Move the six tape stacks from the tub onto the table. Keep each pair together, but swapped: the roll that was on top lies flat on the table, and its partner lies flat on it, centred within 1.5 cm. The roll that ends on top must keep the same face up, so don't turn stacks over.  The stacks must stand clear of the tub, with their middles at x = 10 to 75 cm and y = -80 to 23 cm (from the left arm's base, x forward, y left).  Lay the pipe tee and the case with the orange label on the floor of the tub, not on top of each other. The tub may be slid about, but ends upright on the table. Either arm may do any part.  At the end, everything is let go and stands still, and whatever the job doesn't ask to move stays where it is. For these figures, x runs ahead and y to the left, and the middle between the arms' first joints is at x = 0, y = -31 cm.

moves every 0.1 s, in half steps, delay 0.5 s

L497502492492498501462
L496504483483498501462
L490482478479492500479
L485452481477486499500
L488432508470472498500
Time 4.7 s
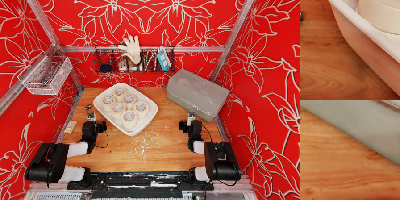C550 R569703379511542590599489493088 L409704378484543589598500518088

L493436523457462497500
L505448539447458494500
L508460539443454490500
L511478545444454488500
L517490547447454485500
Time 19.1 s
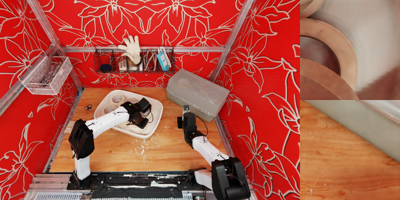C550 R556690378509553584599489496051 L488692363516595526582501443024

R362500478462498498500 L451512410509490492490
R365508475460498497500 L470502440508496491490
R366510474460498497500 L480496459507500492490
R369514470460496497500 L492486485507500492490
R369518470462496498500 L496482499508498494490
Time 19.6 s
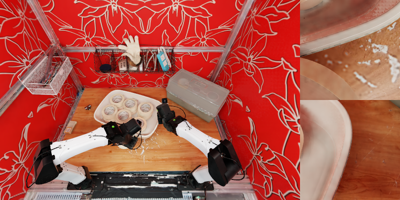C550 R522683379500568574599491508051 L474692332517595527583502444024

R382522477467496498500 L499478507508498494490
R397526481473496498500 L499480507508498494490
R429524491483496498500 L499480507507498495490
R450516499491496498500 L499480507507498495490
R479512497495498496500 L498482506507498495490
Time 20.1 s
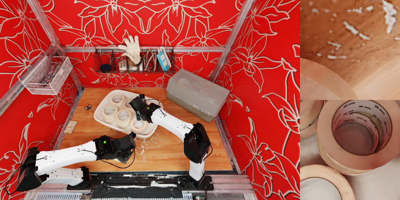C550 R489681379494580559599496516051 L468696320517595527582502443024

R491506495 L499486504
R499508492497500495500 L500490503
R501508490497500495500
R499508492
R499508492
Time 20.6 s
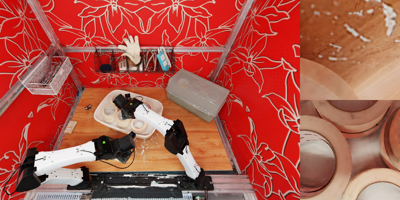C550 R469683380489585552598500520051 L468695320518594529582501443024

R498506493
R501506496
R503504500
R504500501
hold
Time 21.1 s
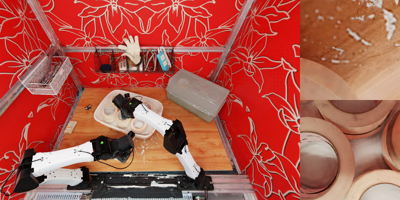C550 R469683380490585551598500520051 L468694321519593531583501444024

hold
hold
hold
hold
R498508511
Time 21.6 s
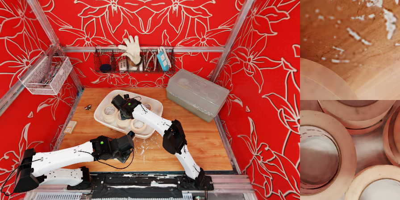C550 R469684379491586550598499520051 L468694321519593531583501444024

R494516522
R486538549
R479556569
R480574581500498503500
R483584581
R487580555499494504500
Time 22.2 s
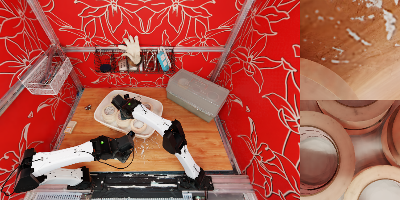C550 R468685379491586550598498520051 L468694321519593531583502444024

R484570531502492507500
R484548512502492507500
R486534507502494507500
R486508507502494510500
R492506503499494507500
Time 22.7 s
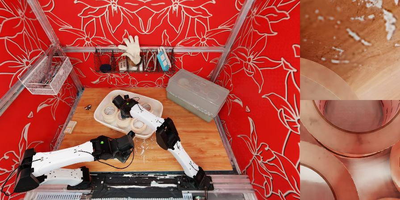C550 R466699390494586550598496518051 L468694321519593531583502444024

R493500502499494504500
R494498498499494504500
R494498498499496504500 L516508506501502493490
R496498499499496504500 L530516511503504487490
R497496497 L537548516503504484490
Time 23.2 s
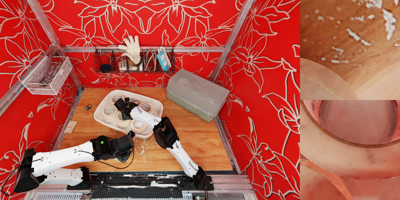C550 R465708393493586551598497519051 L468694321519593531583502444024

R500496497 L532580518503504487490
R503494497499498502460 L518602513500504494490
R504492495497498500460 L511598512498502496490
R512496492495500496479 L508578509500500494490
R516502490495500493485 L503564505501500496490
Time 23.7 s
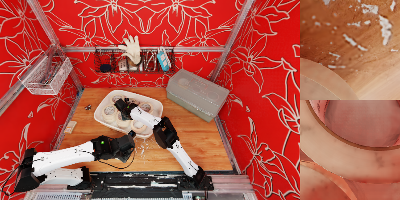C550 R464709393491586551598498520051 L470694321522592532583500444024

R520498486491500489485 L499548502498500499490
R526494483489502485485 L493538499499500502490
R520440486492500491490 L489526498
R507388498502500501490 L484522497497500503490
R506370505512498513490 L484518497
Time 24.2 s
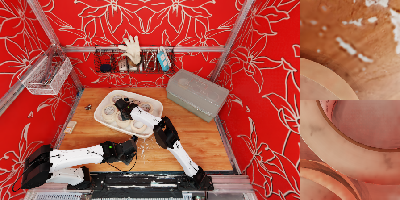C550 R463708393489586551598500522026 L471712322521593531582500443024

R517382502518498519490 L487516497
R561422476512498513490 L487516497
R583428466515498516490 L487516497
R606436455517496517490 L487514497497500503527
R616440450517496517490 L487514497497500503527
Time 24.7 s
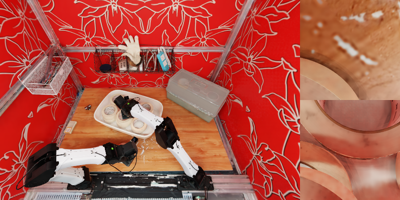C550 R466699390492588547597497523026 L471716322521593531582500443024

R621450444515496516490 L484514497496500505520
R622460439514494512490 L481510494495500506500
R625472434511492509490 L479498490495502509500
R627480431508490507490 L476488485494504510500
R625486434509490508490 L476460485491508513500
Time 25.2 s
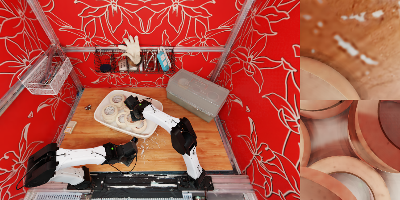C550 R486692378492589545597496525026 L471716322521593531582500443040

R622492437509490508490 L485430487491512511500
R603502452511494509490 L511398521493516505500
R587510464512496508490 L526388549493516502500
R560514480510500506490 L537392583493516502500
R539514492507504504490 L543406599493516502500
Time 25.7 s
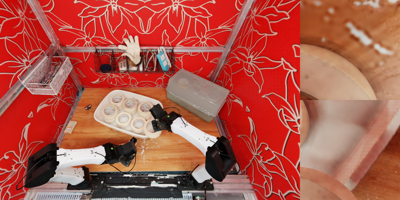C550 R518690360490589545596497527026 L467717321516594529582503444050

R512500508509504505490 L550436613494516500500
R497490519509502505490 L555454620497514497500
R490484523510500506490 L553486613497512497500
R490480523510500506490 L549506602500510497500
R490480523510500506490 L531516565497506500500
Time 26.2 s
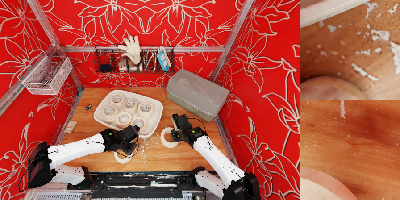C550 R542694347490588547597498525026 L474696334520594529580501441050

R490482523510502506490 L520514541497502500500
R490482521510502506490 L513502519
R493484517509502505490 L511494509
R495488512 L509492505
R496492507 L510492504
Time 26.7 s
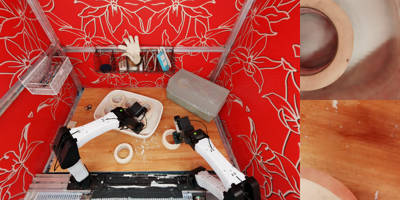C550 R544696346490588546597498524026 L483691359520594528579501439050

R497494503 L510492504
R499494502 L509494502
R499496502
R499496502
hold
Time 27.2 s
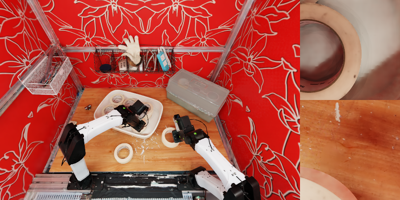C550 R543694349489586550597499524026 L484693362520594528579501439050

hold
hold
hold
L502510507
L505520512
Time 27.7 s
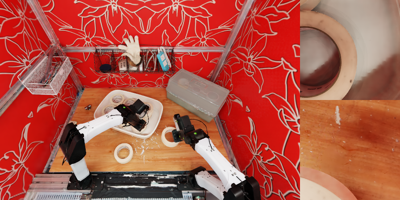C550 R542694349488586551597499523026 L485692363521594527579500439050

L518546529
L530564545
L536582550
L537588551504500495500
R494504513506498502490 L529578536507500492500
R489508528512498505490 L520570523507500492500
R487540533513496503490 L511552509505500494500
R488576532510496504490 L506542505504500495500
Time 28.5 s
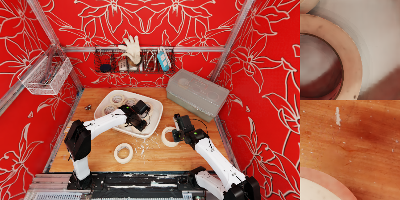C550 R542693349488585551597499523026 L487701366518595525579501439050

R494602516503496500490 L505526504
R498600509500498500490 L502518501
R500578506500498500490 L500514500
R500566503500498500490 L497516497
R504552495498498499490 L495516496
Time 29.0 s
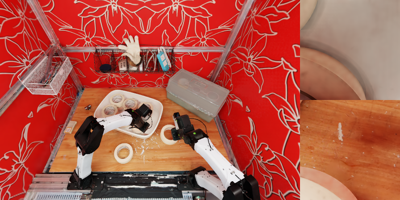C550 R541695353487582555597500523026 L490714371520595526579500439050

R505544488497498497490 L495516493
R506532484 L498510496
R507528483494498498490
R507524483494498498490 L502500501500500500462
R506522484494498498490 L500498500500500500462
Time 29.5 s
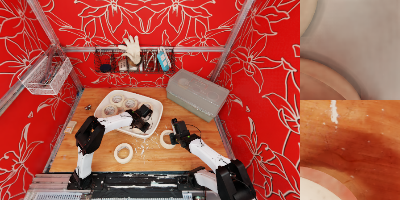C550 R541712353488585552597500524026 L491715372521594528579500439050

R506522484494498498490 L500498500500500500478
R506522484494498498490 L501498498500500500489
R506522484494498498490 L501498498500500500489
R506522484494498498490 L500498497500500500489
R506520487494498498490 L497500495499500502490
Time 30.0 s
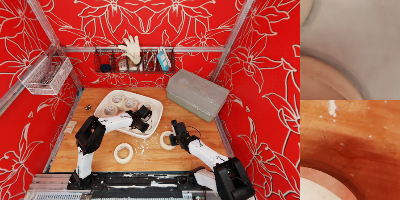C550 R541714352488585552597500524026 L491717372521594527579500439028

R504512493 L492502491496498505490
R501504498498498499525 L491484486496498505490
R500500500500500500525 L489466479495496506490
R501500496498500499518 L484434467492498509490
R505504488494500498500 L482400460492498509490
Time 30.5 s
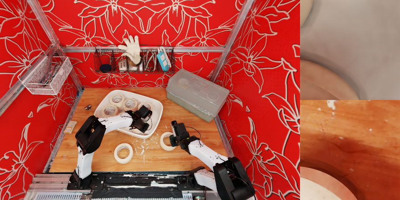C550 R542716351488586550597499524026 L491717372521594527579500439023

R510496479488502495500 L485350460496500505490
R515488471485504492500 L492302467
R514458475485508492500 L486304464511498491490
R510428482487512491500 L474330451515498489490
R473402506490512494500 L449394416512498492490
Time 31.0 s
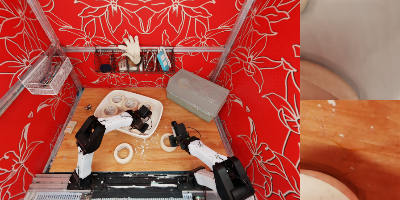C550 R542717351488586550597500525049 L489716369517596523580500440023

R443392522491512492500 L439440396512498492490
R404404533491508492500 L420482369507496498490
R389420539489508491500 L416494362507494501490
R377448541488508489500 L416494362508494499490
R374464544489506488500 L417494364508494499490
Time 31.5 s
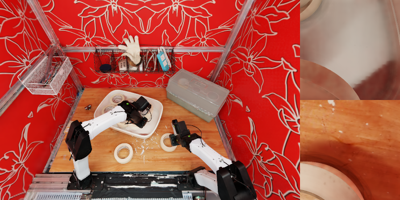C550 R541707351489587548598500522049 L487687362521594525579499439023

R371484544489506488500 L422494379510494498490
R372496540488504487500 L432494395508496499490
R372506540488504487500 L457490431508500497490
R374512538489502485500 L476488455510504495490
R387518534491502486500 L488490484508500497490
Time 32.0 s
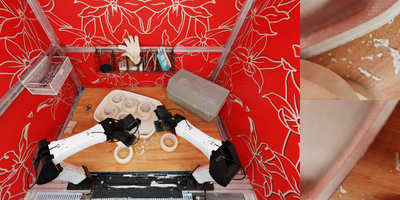C550 R515690362487588546597501526049 L472689333519596523578500437023

R401524528492500488500 L491490498510498498490
R433522519496500489500 L492490506508496499490
R453518514499500492500 L491490508508496499490
R483512501499502492500 L491490508508496499490
R497508495499502492500 L491490508508496499490
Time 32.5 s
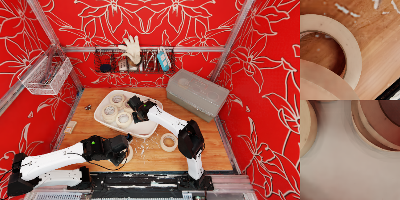C550 R482689375486590542596502529049 L463689314522595522574499433023

R508508488498504490500 L492490506507498498490
R508508488498504490500 L495492503
R508508488498504490500 L496496502
R506508490498502490500
R505508491499502492500
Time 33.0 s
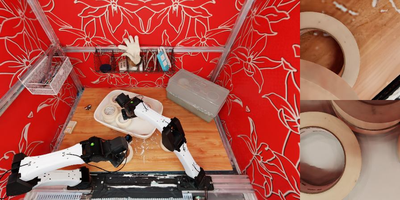C550 R467691382484589542595503531049 L463689313522595524574499433023

R507510495499502492500
R507508498
R504504501
hold
hold
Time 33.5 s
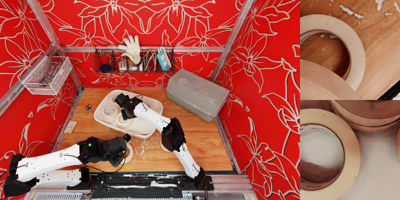C550 R468691381486590541595501531049 L462688314523594527575501434023

hold
hold
hold
R494508510
R490516518
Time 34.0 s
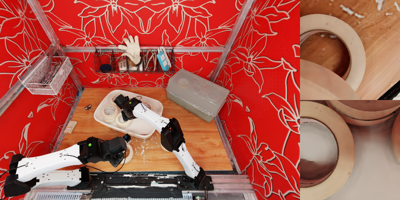C550 R469692380489591541595498530049 L462688314523594526575501434023

R482542542500498503500
R476564561
R471582570
R474592573500498506500
R486586549
R488574529502496507500
R490550515502496507500
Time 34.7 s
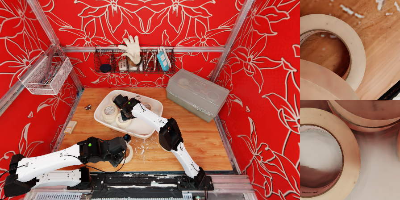C550 R466695383489590541595498530049 L462688314523594526575501434023

R489538509502496507500
R489520509502496507500
R493514505500496506500
R496510502499496504500
R500512500
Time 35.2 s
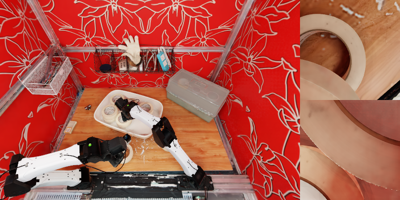C550 R464714392490591541596497529049 L462688314523594526575501434023

R501510498
R501508498
hold
hold
R502496504499500502462
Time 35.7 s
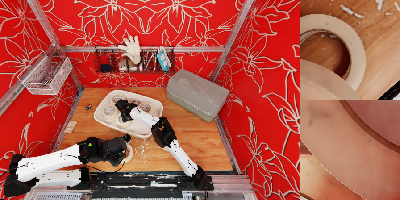C550 R462716393488589543596499529049 L462688314523594526575501434023

R502494504500500500462
R507496498498500499479
R511500494497502495486
R516482488497502495486
R521464482495502493486
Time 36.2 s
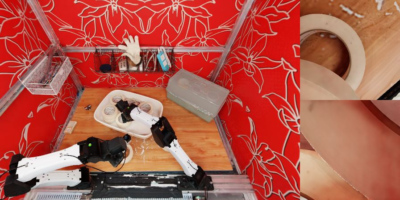C550 R462717393487590542595500531032 L462688314523594526575501434023

R529432470497500495490
R538398459495498496490
R562362448502496501490
R576330444508494509490
R598328437511494512490
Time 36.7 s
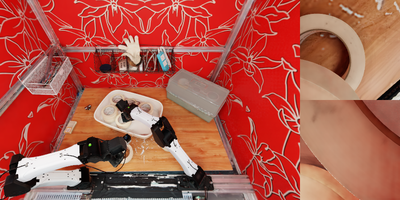C550 R462717393486590542595500531026 L462688314523594526575500434023

R607338442512494513490
R615374438511494512490 L522504508502502494490
R619406434509492511490 L542508518505504488490
R627440425508490507490 L562530533506504487490
R631456418506490505490 L571552543505504488490
